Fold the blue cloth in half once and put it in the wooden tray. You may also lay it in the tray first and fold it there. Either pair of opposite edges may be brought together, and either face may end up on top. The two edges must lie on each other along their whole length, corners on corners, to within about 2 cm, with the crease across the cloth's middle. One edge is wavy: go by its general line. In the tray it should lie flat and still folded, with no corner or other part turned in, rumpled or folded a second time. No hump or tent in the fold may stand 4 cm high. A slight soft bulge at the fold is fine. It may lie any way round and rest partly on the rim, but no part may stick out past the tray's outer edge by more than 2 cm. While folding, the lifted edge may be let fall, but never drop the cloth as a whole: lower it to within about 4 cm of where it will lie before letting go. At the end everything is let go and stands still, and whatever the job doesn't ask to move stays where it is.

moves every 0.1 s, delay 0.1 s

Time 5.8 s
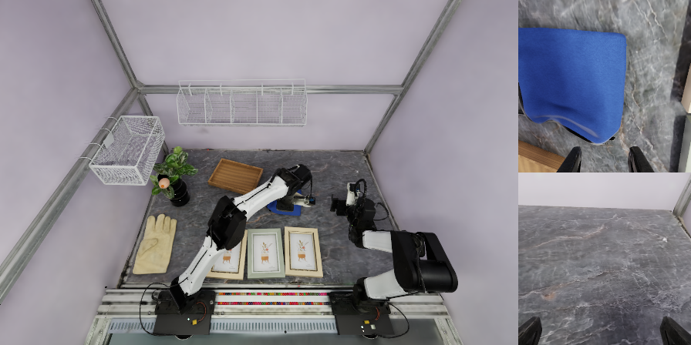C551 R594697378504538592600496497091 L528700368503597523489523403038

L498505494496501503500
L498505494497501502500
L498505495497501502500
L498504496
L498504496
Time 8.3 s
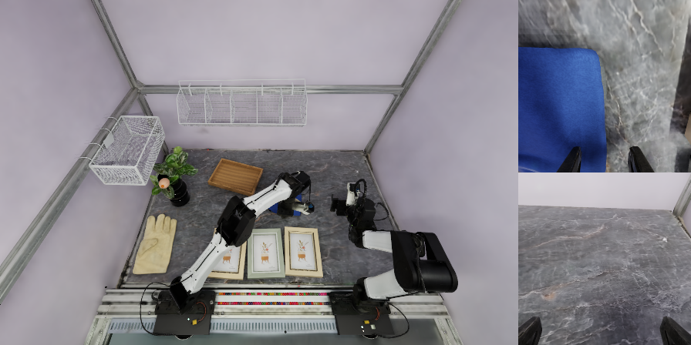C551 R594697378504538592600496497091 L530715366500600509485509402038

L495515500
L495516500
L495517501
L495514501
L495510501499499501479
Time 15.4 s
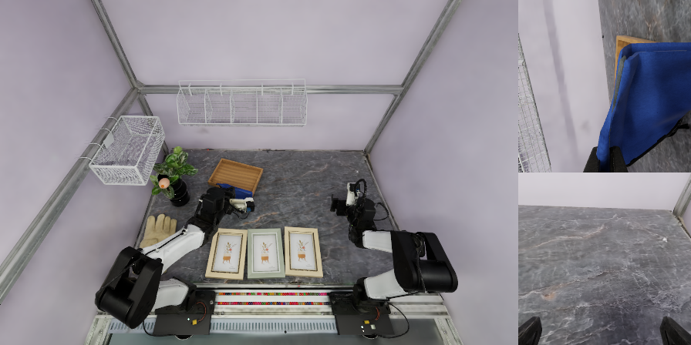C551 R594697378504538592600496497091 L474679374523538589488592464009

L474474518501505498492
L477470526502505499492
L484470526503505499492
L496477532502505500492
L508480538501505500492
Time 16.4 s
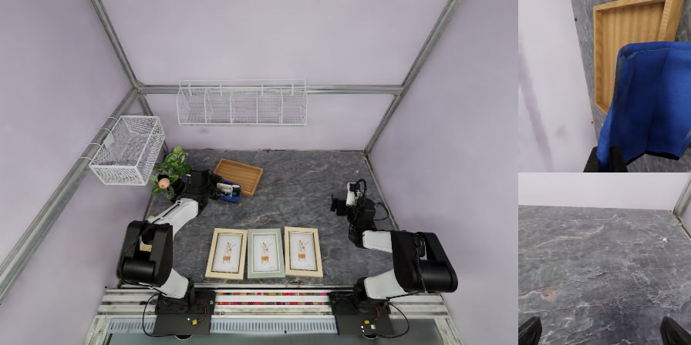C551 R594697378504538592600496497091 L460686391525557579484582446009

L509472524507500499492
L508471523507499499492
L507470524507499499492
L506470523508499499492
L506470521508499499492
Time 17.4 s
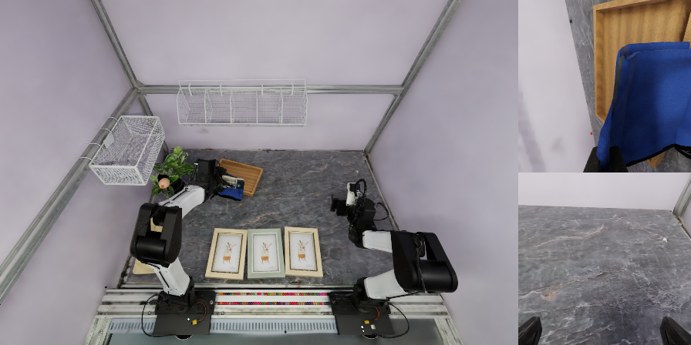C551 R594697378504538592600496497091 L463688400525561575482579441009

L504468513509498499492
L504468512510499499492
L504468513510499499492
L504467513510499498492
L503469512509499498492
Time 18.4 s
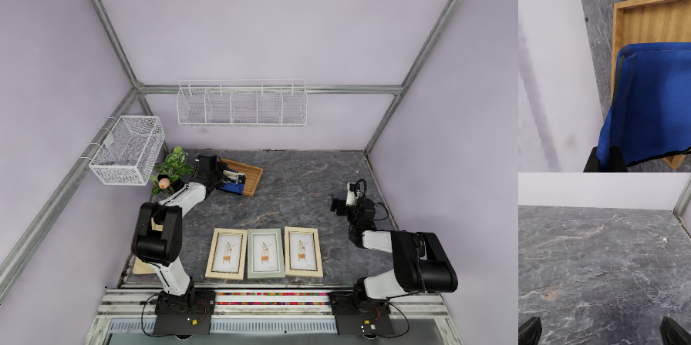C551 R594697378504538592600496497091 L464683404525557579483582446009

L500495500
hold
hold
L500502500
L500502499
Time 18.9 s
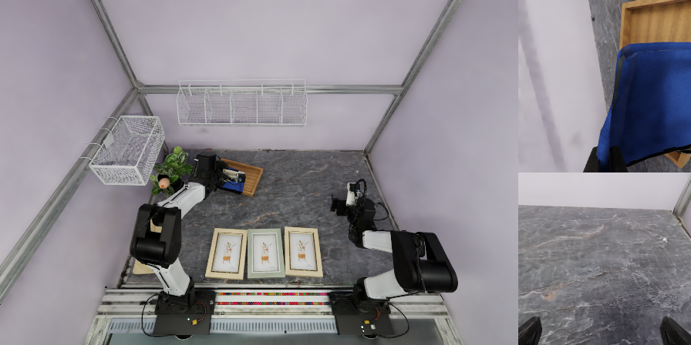C551 R594697378504538592600496497091 L464680404525554580484584448009

hold
hold
L500502500
L500502500
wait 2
L504507511
L507511523
L511518535
L512527539
L511532538
L511531537
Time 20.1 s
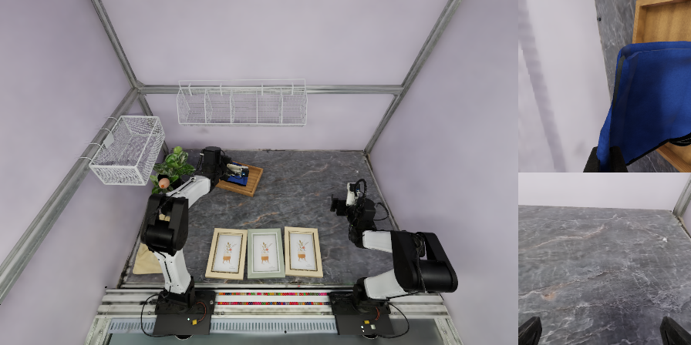C551 R594697378504538592600496497091 L468682414525554581483584449009

L510531536
L509533535
L506537524
L503540514
L498537496
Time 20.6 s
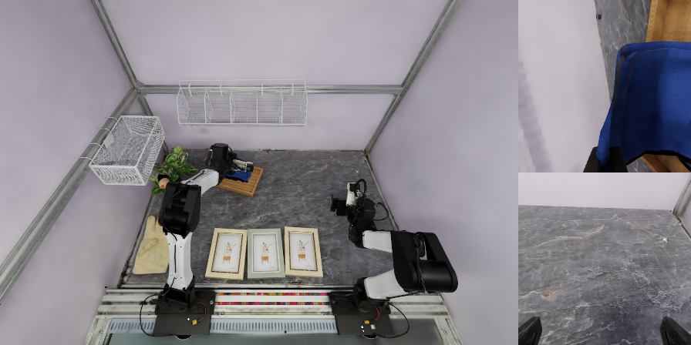C551 R594697378504538592600496497091 L472691427525553581484585449009

L495533485
L492534475
L490529472
L492511481
L494502487502500500492
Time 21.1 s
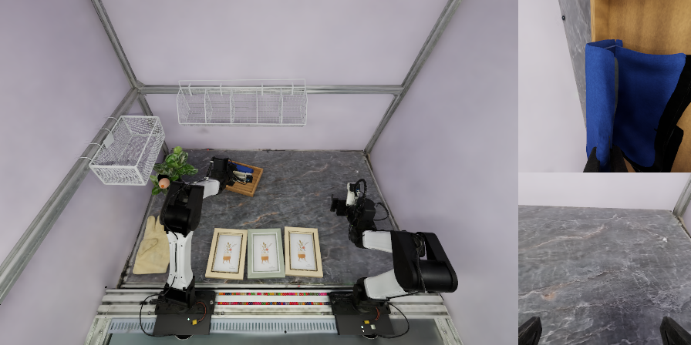C551 R594697378504538592600496497091 L471705420525558578483582445009

L495501489502500500492
L495508486499500501492
L495511487
L495512489
L495510490498500501492
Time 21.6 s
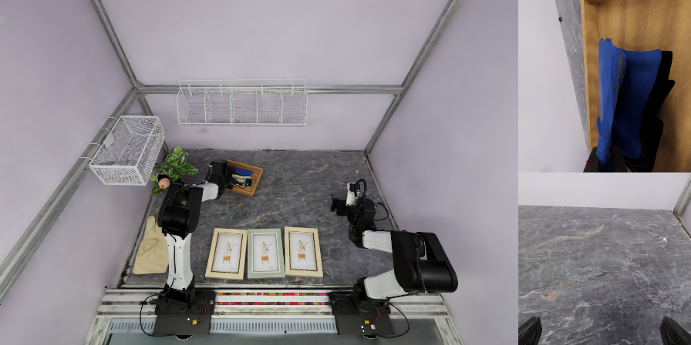C551 R594697378504538592600496497091 L470705417525556579483583446009

L494511489
L494511489498500501492
L494511489497501501492
L494510489497500501492
L494508491
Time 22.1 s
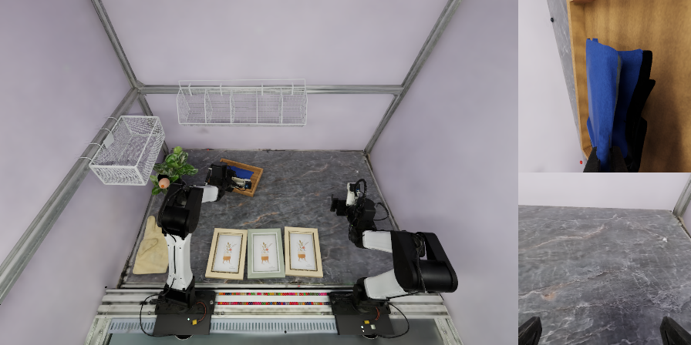C551 R594697378504538592600496497091 L470708415525558578483582445009

L494508491
L494507493
L495506493
L495506493
L494506494
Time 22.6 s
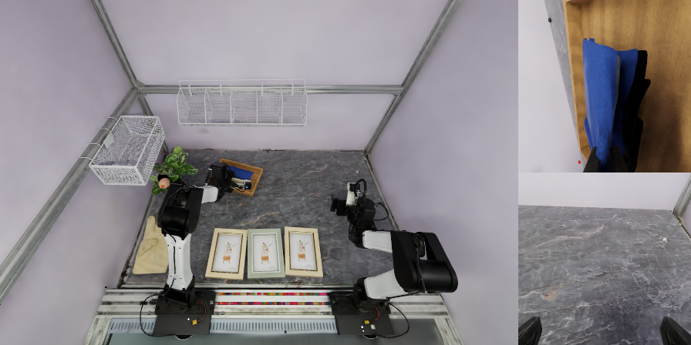C551 R594697378504538592600496497091 L470709414525558578483581445009

L495505495
L497503497
L500501498
hold
hold
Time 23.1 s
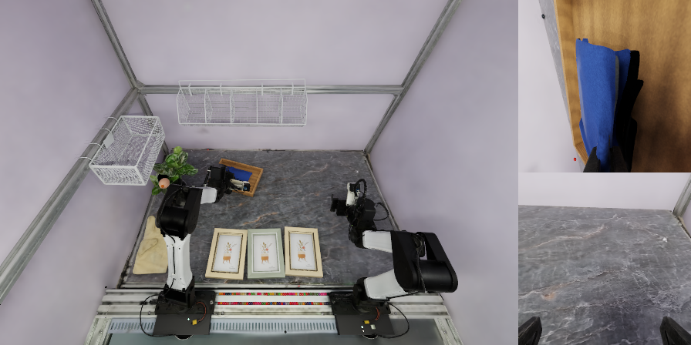C551 R594697378504538592600496497091 L468710412524559577483580443009

L501501499500501500516
L501501499500501500516
L501501500500501500513
hold
hold
hold
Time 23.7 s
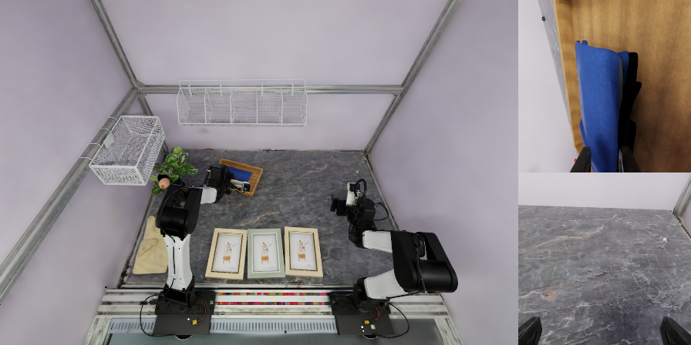C551 R594697378504538592600496497091 L468710412524559577482581444023

L497487493496500501506
L495474486491500503506
L492457477484500505506
L491446472479500507500
L489451469476499508500
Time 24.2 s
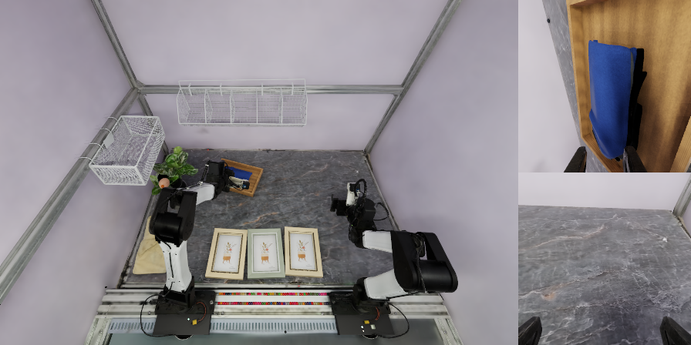C551 R594697378504538592600496497091 L467703409524563574480577440030

L487465461471499509500
L488495463473499508500
L489514469478499507500
L491523475483499505500
L493517484489498504500
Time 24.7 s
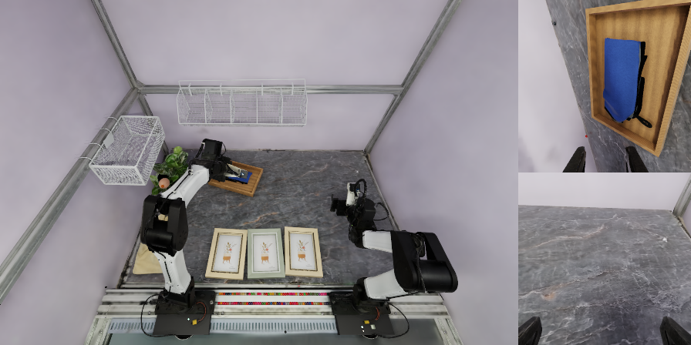C551 R594697378504538592600496497091 L466683403520577560476564427032

L494511491493498503500
L495508495495498503500
L497506497497499502500
L498503500
L499502502
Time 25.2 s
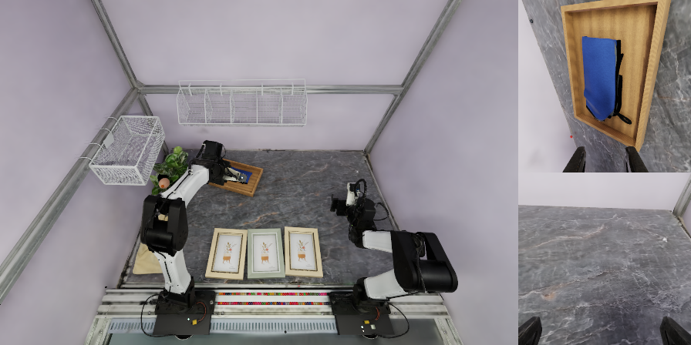C551 R594697378504538592600496497091 L464686399518582555475557422032

L500501502
L500502502
L500503502
L500503502
L500503501
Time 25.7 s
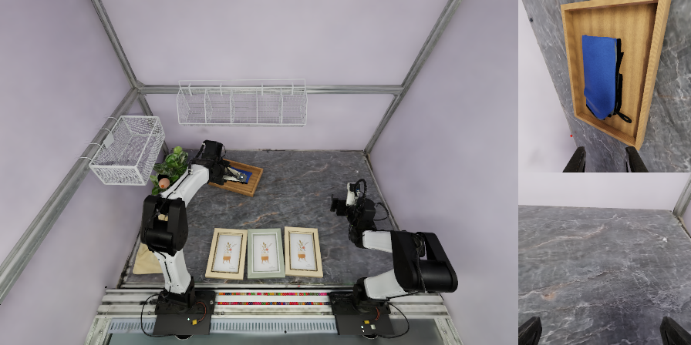C551 R594697378504538592600496497091 L464685399517582555474557422032

L501501501
hold
hold
hold
hold
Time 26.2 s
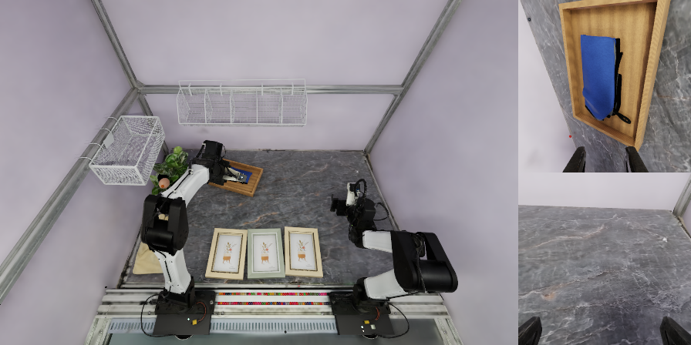C551 R594697378504538592600496497091 L464686399517582554475557422032

hold
hold
hold
hold
hold
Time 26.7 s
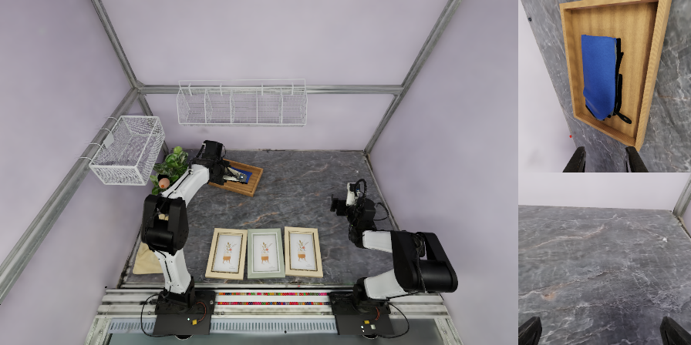C551 R594697378504538592600496497091 L464686400517582555475557422032

hold
hold
hold
hold
hold
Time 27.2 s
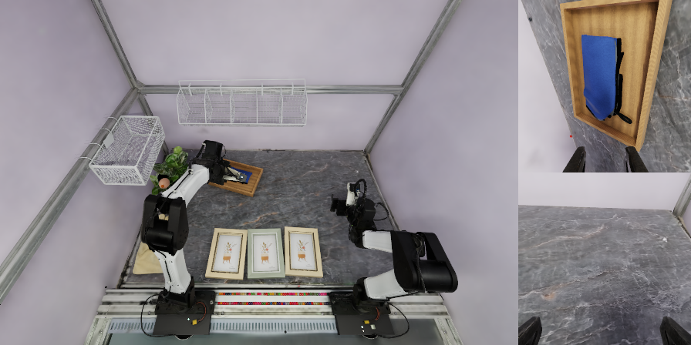C551 R594697378504538592600496497091 L464686400517582555475557422032

done
